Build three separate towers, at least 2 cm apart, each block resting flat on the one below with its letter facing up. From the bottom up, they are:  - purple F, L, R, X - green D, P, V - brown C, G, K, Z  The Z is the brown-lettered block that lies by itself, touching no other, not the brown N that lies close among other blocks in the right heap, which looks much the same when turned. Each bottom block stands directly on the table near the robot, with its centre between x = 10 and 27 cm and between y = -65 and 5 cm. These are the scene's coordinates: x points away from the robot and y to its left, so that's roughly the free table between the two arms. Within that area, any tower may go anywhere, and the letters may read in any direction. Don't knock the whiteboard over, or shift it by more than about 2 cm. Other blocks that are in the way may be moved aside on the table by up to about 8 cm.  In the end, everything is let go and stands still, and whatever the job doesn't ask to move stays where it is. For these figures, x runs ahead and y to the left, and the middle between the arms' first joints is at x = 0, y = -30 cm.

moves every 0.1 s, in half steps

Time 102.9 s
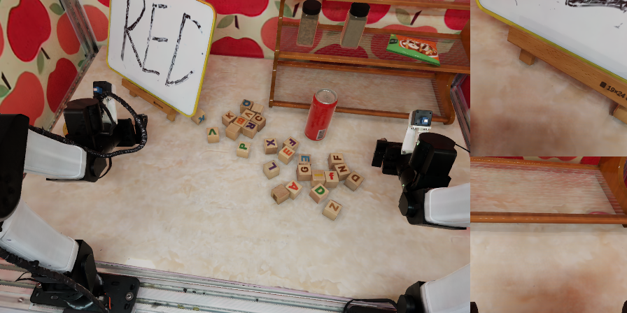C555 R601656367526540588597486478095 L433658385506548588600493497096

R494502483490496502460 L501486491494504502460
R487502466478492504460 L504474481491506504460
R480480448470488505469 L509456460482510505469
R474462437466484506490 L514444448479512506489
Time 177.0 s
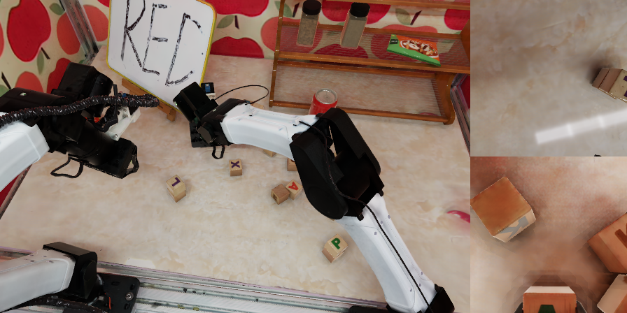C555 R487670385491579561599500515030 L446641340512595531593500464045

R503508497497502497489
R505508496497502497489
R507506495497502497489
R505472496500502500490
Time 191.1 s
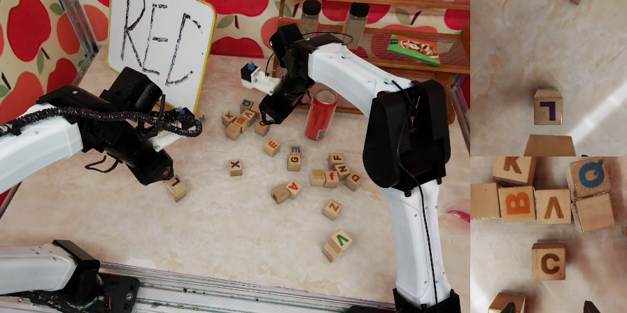C555 R523658389473594522557497582045 L466644339525594522565501424029

R493512494494496502500 L502506493
R493510494494496502500 L502506493
R493510494494496502500 L502504493
R493510494494496502500 L502504493
R495508493494496502500 L502502495
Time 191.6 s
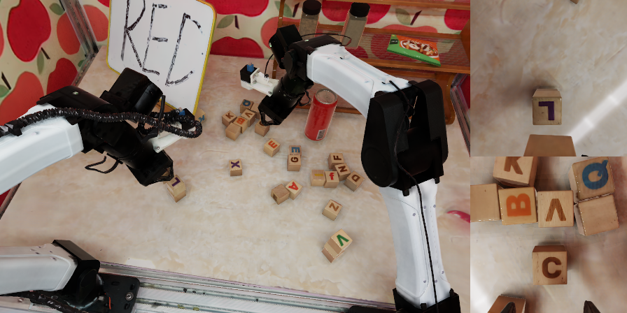C555 R522659389472594521556498583045 L466644338525594522564500423029

R497502493 L502502495
R498498494
hold
hold
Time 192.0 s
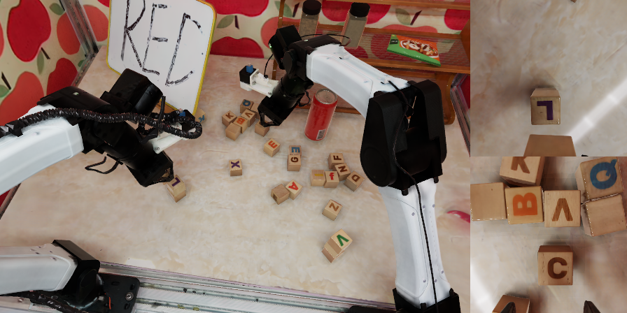C555 R522659388471594519555500584045 L466645338525594521564500423029

hold
hold
hold
R497512510
R494526517503496501500
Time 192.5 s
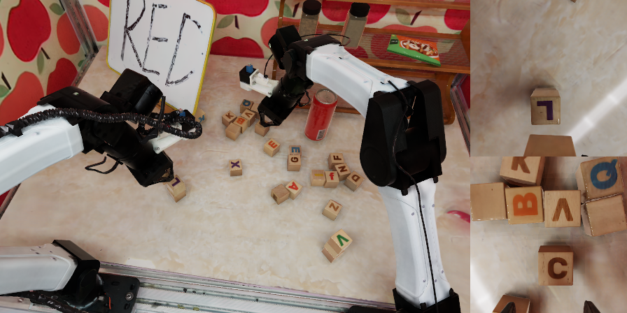C555 R522660389471594519555500584045 L466645338525594521564500423029

R493536515
R495540510500498500500
R497526508
R498516505
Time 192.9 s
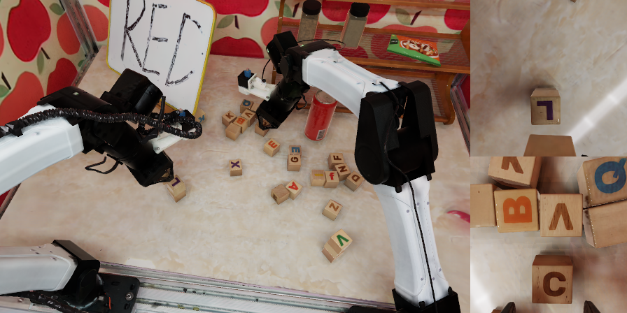C555 R521664390471594518554500584045 L466645338525594521564500423029

R499510503
R499508503
R499508503
R499508503
R500508500
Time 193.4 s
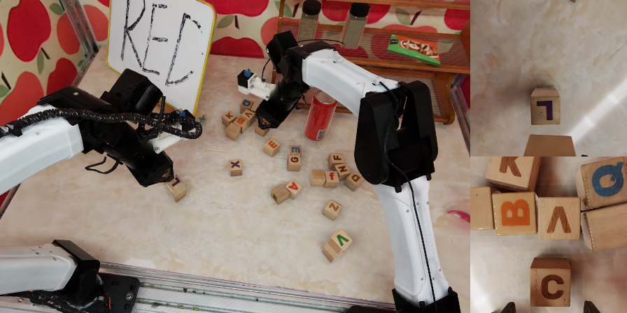C555 R521664390470594519554500584045 L466645338525594521564500423029

R500508500
R495526504
R487540511503500501500
R486548509500500500500
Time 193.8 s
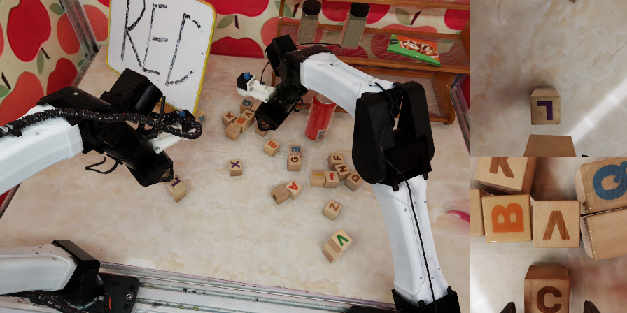C555 R520668391470594519554500584045 L466645338525594521564500423029

R484548504
R488526502 L511514517504498499490
R493510503 L521528533507496495490
R497498503 L522542536506496498490
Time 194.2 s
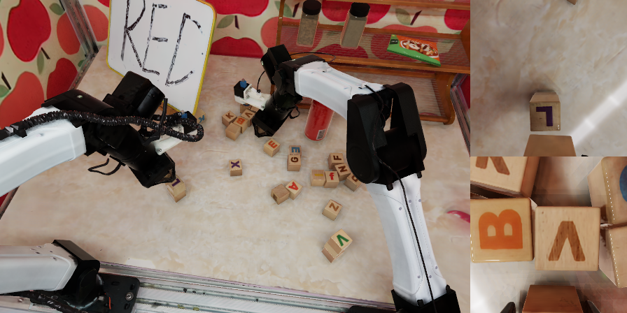C555 R519673391470594519553500585045 L467647339526594522563500423029

R499496503 L522548535504494499490
L513540523502496499490
L505530513500496500490
R500498500497502499473 L502516510
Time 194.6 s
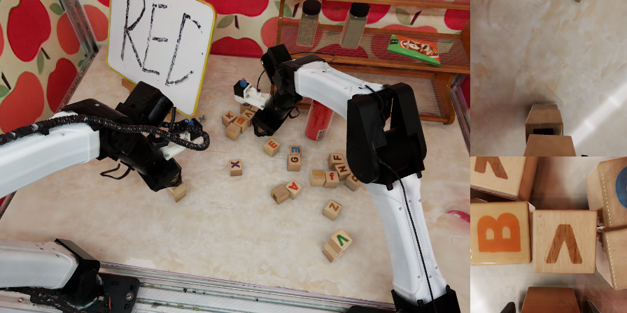C555 R519673392470593519553500585039 L469653340526594521564500423029

R500498500497502499473 L502510510
R500498500497502499485 L502506510
R500498500499500498489 L502506510
R500498500499500498489 L501506508
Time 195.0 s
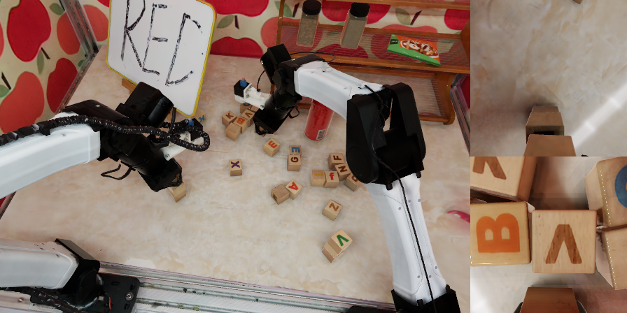C555 R519673392470594519554500584030 L469654341526594521564500423029

R500498500499500498489 L501506508
R499468503504500500490 L500504506
R500438506508500503490 L500502504
R499422509510500505490
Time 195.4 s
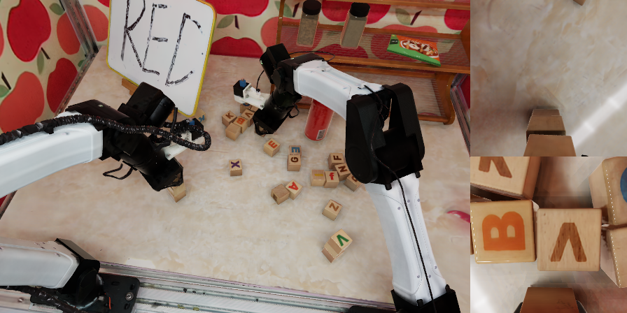C555 R518672391471594517554501584030 L469654341526594521564499423029

R500402511512502504490
R501388508512504504490
R502374493513510506490 L498506501
R500370477515514505490 L498510501
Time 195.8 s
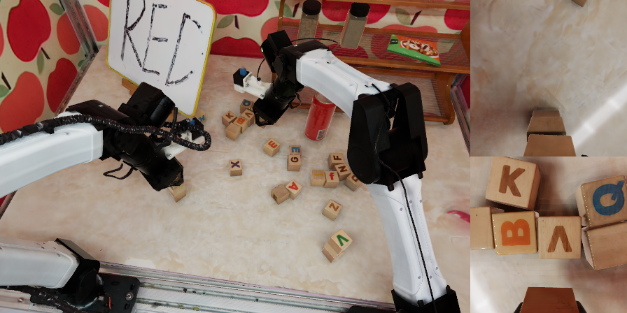C555 R518662392470593520556500583030 L469655341526594521564499424029

R500390449513518506490 L498510501501500502517
R498420426510518503490 L498506501501500502517
R498448422508518503490 L501500502503500501513
R496462429508518503490 L498486501
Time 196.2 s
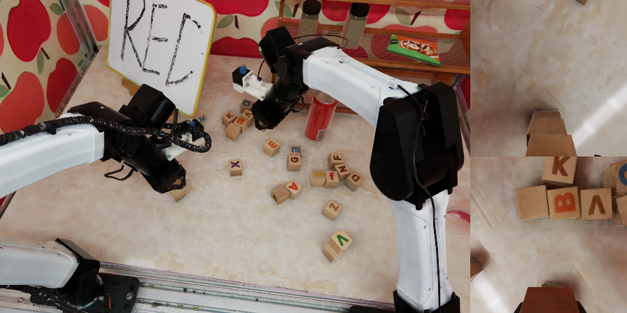C555 R517653378471593521561501579030 L469655341526594521565500424045

R499462434510518505490 L497474499502500499500
R500460434511518507490 L497460499504500499500
R499460458513514506490 L500460500
R499462458513514506490 L501450502506498498500
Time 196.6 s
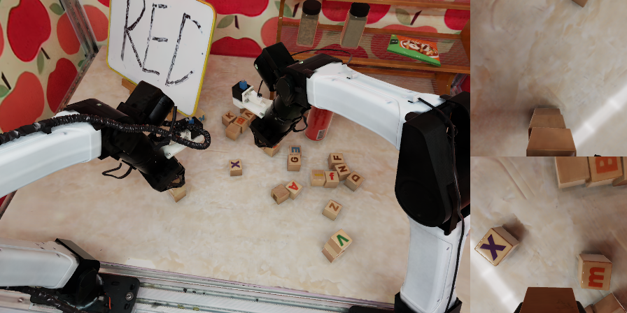C555 R517652366473594522565502576030 L469653341526594522565500424045

R499468451513516506490 L498446501
R501474429510516505490 L497440499502496499500
R501470451510514505490 L497450497
R497468454513514506490 L506458511500492500500
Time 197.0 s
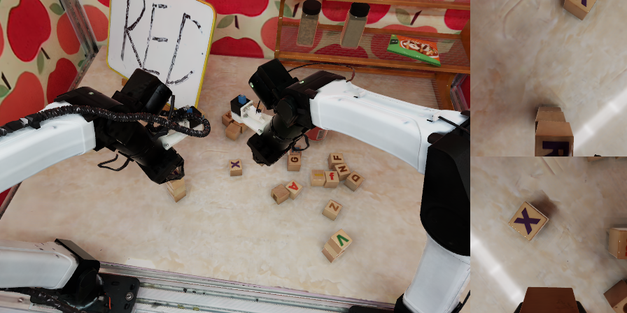C555 R516651354474594522569502573030 L469647342526594523566500425045

R499476451513516506490 L516462526500488500500
R505484430510518503490 L527458543500484500500
R501478451510514505490 L520470535500488500500
R497478454511516507490 L525482542500486500500
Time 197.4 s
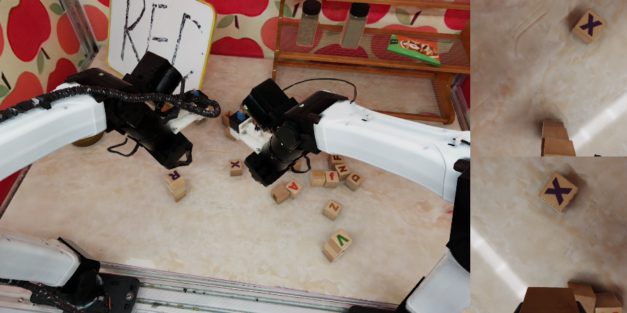C555 R515651342475594523572502570030 L473643348525594525571500429045

R499484451511516507490 L533490552500486500500
R501492435508518505490 L547490568500484500500
R499486453508514505490 L536488555504486499500
R495488464512514508490 L537490557506486498500
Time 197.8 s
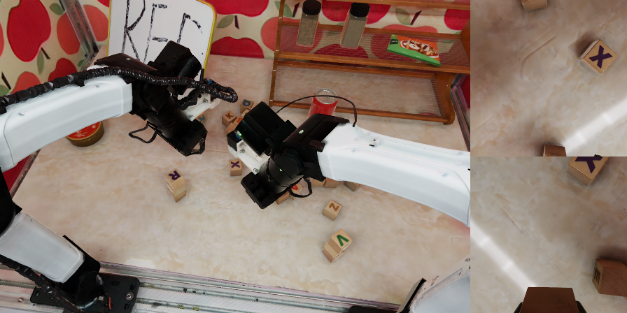C555 R514652332476594524575502567030 L479644356522594524575499434045

R495494464512512508490 L540494560504484499500
R496502455511510507490 L549500573504484499500
R489512466510506505490 L553506578504482499500
R489524487510506503490 L551508577504482499500
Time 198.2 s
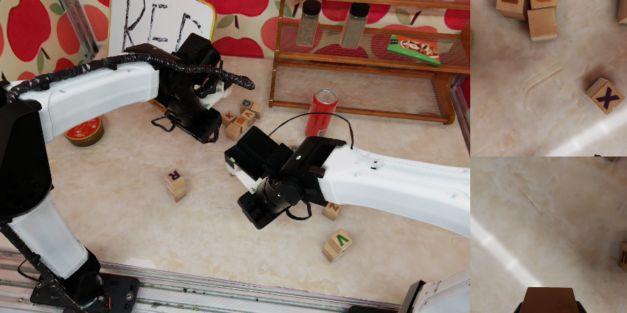C555 R512655323477594524576502566030 L486647366519595525580499440045

R492534501507506502490 L551506577506482498500
R498534507506506500490 L547512574507484497500
R501530508506504498490 L541516564507486497500
R504520509506502500490 L535518553506488498500
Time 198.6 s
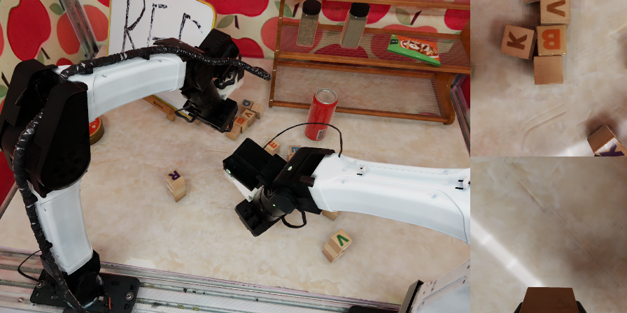C555 R512660322478595524576502564030 L493651376518595527584500446045

R504512509507502502490 L526508541506492498500
R505508509507500502490 L521508533506494498500
R505504509506500500490 L514508527506494498500
R504502509506502500490 L513512523506494498500
